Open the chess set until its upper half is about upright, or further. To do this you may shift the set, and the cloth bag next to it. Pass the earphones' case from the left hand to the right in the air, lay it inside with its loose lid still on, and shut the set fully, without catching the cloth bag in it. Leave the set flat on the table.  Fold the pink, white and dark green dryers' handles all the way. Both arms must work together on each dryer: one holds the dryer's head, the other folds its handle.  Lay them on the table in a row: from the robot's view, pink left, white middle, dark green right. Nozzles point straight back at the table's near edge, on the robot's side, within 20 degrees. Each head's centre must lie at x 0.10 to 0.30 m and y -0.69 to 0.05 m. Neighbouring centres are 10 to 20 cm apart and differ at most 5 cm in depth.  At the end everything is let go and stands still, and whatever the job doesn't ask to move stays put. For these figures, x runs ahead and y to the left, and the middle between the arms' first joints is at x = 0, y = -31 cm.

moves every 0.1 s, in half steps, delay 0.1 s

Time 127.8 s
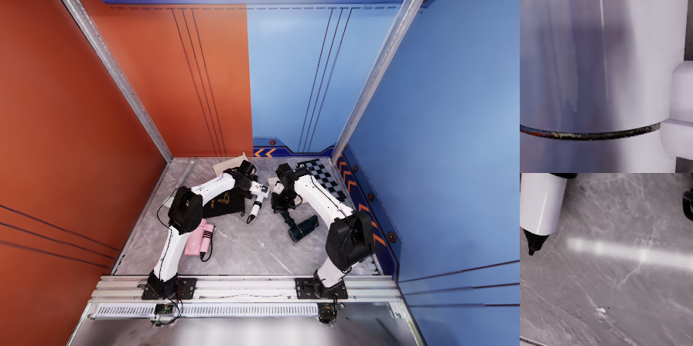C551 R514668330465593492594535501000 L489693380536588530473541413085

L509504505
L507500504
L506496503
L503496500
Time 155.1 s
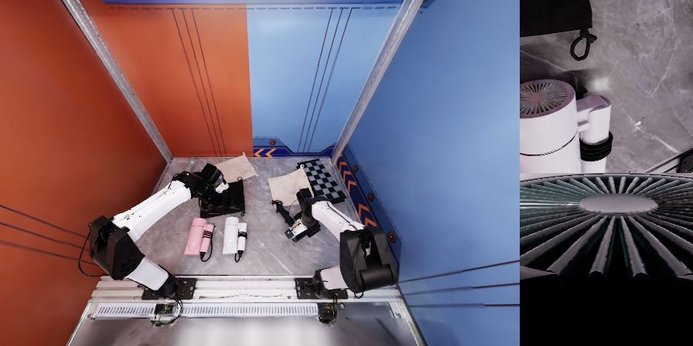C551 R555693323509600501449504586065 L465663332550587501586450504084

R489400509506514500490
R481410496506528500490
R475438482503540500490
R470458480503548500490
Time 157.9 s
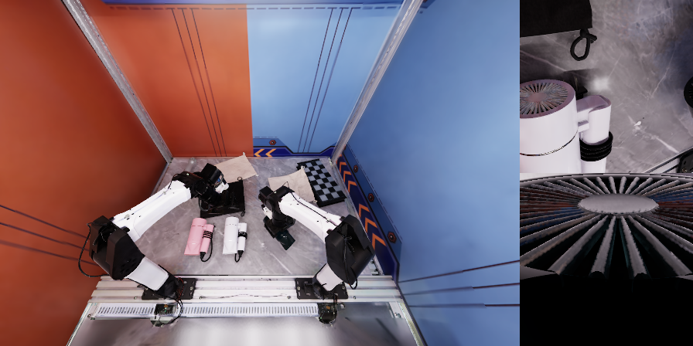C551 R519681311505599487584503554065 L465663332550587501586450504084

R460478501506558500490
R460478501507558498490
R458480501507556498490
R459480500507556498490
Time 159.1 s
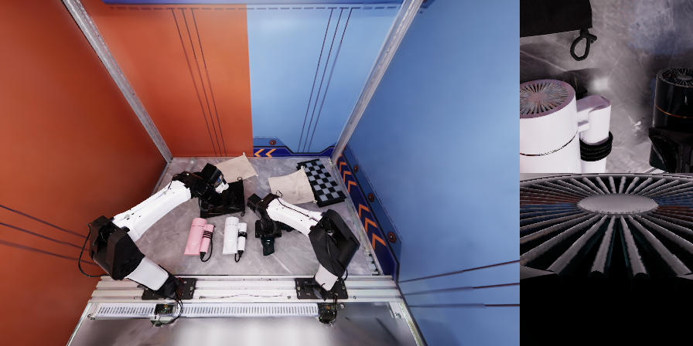C551 R506690308499599486600501503065 L465663332550587501586450504084

R500510508508504500490
R502508507507504498490
R502508507507504498490
R503510508507504498490
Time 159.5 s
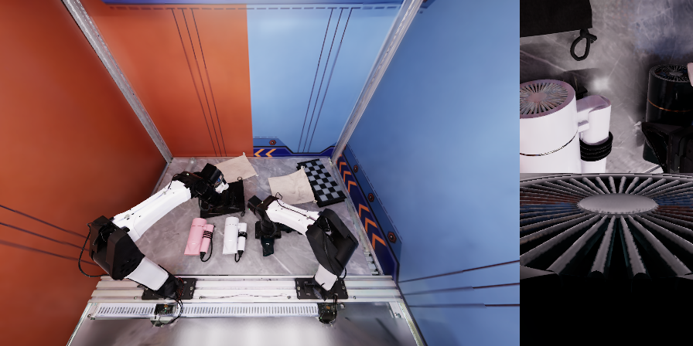C551 R506693309499599487600502503065 L465663332550587501586450504084

R504512507506502497490
R506510505
R504506507
R504506507
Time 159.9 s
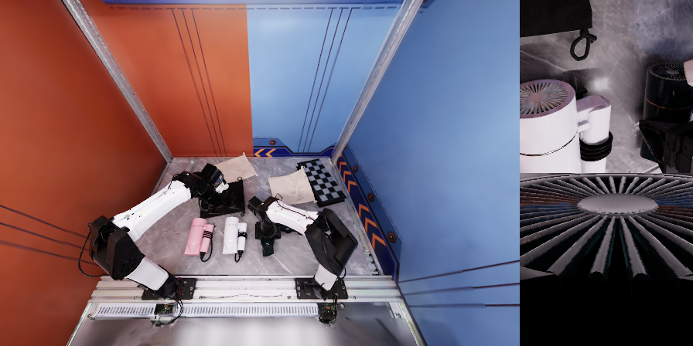C551 R506694309498599487600502502065 L465663332550587501586450504084

R506506505
R506506505
R506506505
R507506504
R507506504
R506504503
R506504503
R504504501
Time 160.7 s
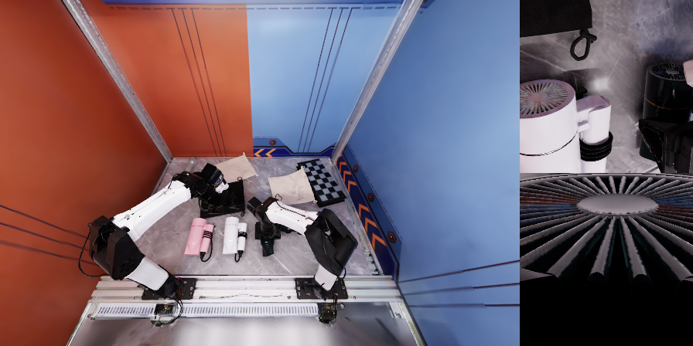C551 R506695309499599488600501502065 L465663332550587501586450504084

R504504501
R504502501
R504500501500500500516
R501496501500500500516
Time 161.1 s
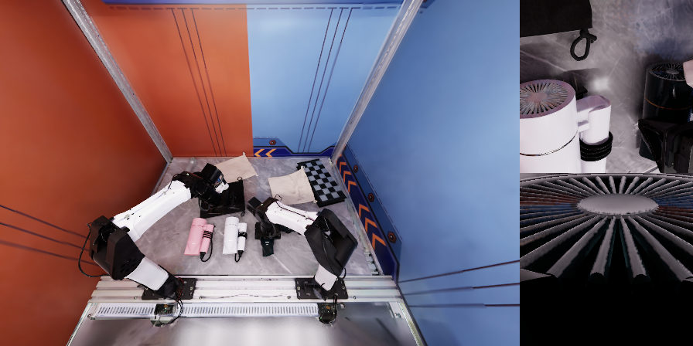C551 R506695309499599489600501502065 L465663332550587501586450504084

R500494503500500500515
R496486504
R496468507
R496450507
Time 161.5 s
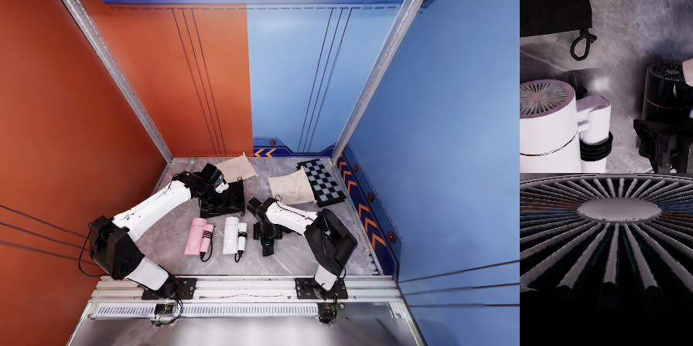C551 R506695309499599489600501502080 L465663332550587501586450504084

R496422513
R499404513
R503412508
R529420513500500506500 L514506497
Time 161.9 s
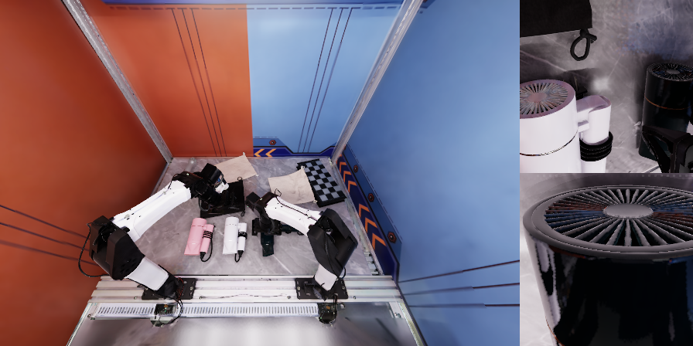C551 R504687312499599489600501501080 L465663332550587501586450504084

R552428521499498513500 L530512495
R556432525502498516500 L535516495
R556444531504494523500 L548526493
R555458532502490527500 L556534495
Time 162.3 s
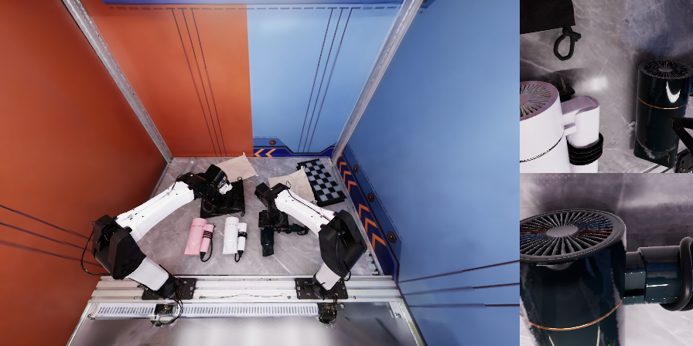C551 R513680317497599490600503497080 L469664331551586501586449501084

R555470529502488530500 L561538494499494501500
R559478531501490531500 L566542494499492501500
R553480531502486532500 L571544495499490501500
R546476535507486534500 L573546495499490501500
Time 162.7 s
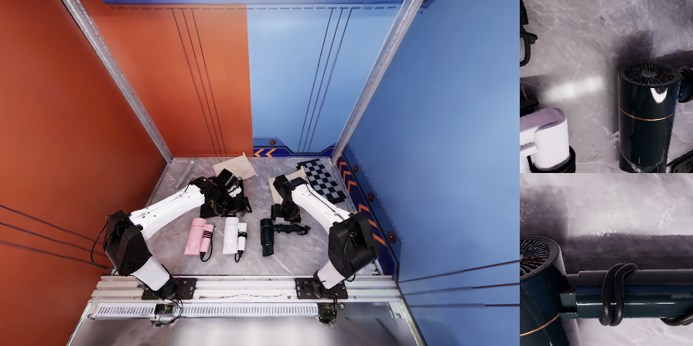C551 R524679323487599490599512495080 L480668329551586500586449500084

R542478534508486532500 L576550495499490501500
R536478531508486532500 L576546500501490501500
R528480526508486529500 L569538505501490501500
R521484525507486528500 L565538509503492500500
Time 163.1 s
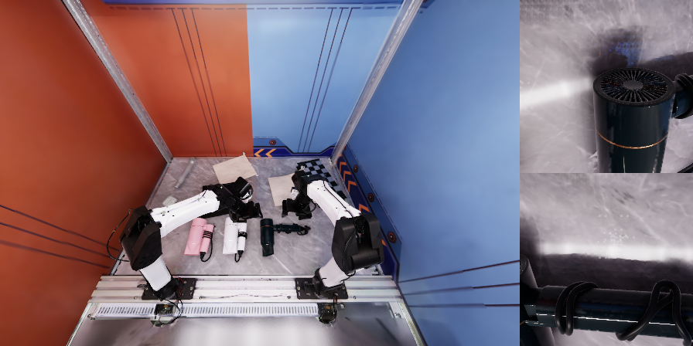C551 R535678328476597491597523495080 L492677326550587498587450502084

R512484525506486525500 L558540514504492498500
R501482523508488521500 L539530512504492498500
R492476517508490515500 L530532512504492498500
R485474510507492513500 L527530512504492498500
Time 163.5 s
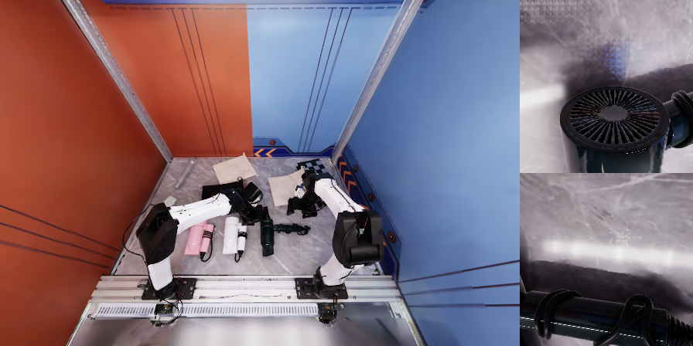C551 R540679331470595491595530497080 L500683326550587499587450502084

R485476510506494511500 L520526511504494498500
R485478508506494511500 L517532505
R485478508506494511500 L514530505
R487480505505496510500 L514532502
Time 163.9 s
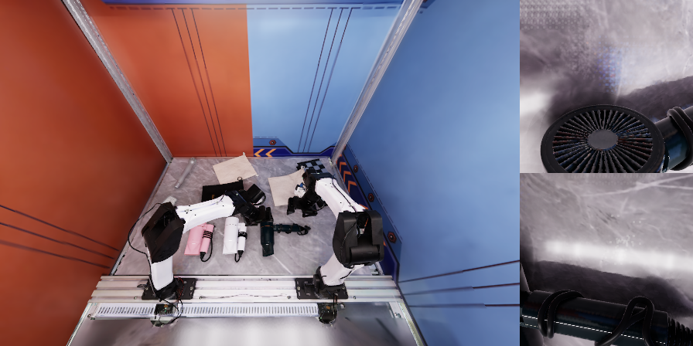C551 R540678332468594492595532499080 L504686327551586501586449503084

R493486502502498507500 L510532501
R496490499 L507530498
R499494499 L506526500
L506528500
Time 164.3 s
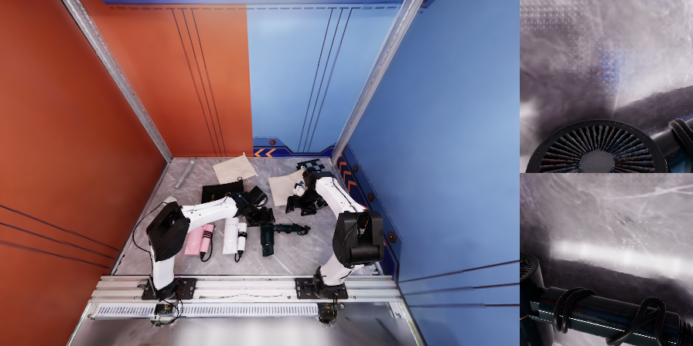C551 R538676332465593492593536501080 L506689327552586501586448502084

L504530498
L501528499
L499522499
L497516500
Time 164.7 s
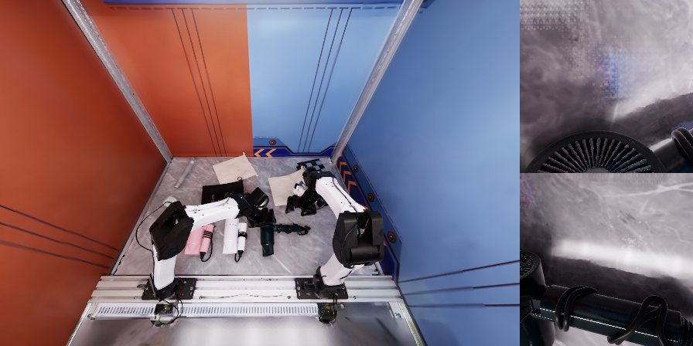C551 R538676332464593492593536501080 L507691327552586501586448502084

L496516499
L494516497
L494514497
L496512496
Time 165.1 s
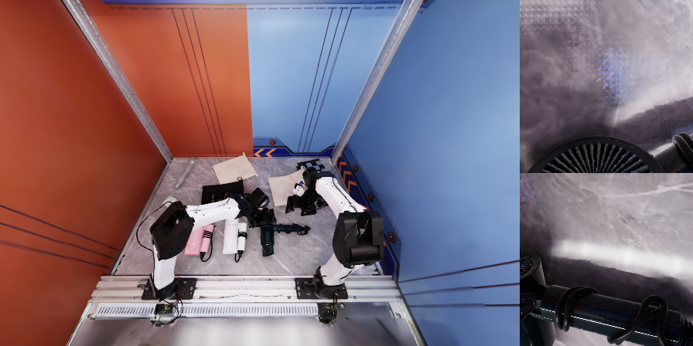C551 R538676332464593492593536501080 L507692327551586502586449503084

L497508497
L499504499
hold
hold
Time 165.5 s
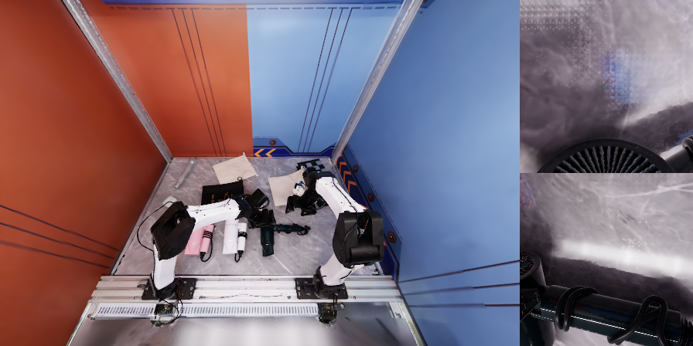C551 R538676332464593492593536501080 L507693327550586502586450504084

hold
R500500500501500499460 L500500500500500500460
R500500500501500499460 L500500500500500500460
R500500500501500499460 L500500500500500500460
R503500500501502499460 L500500500500500500460
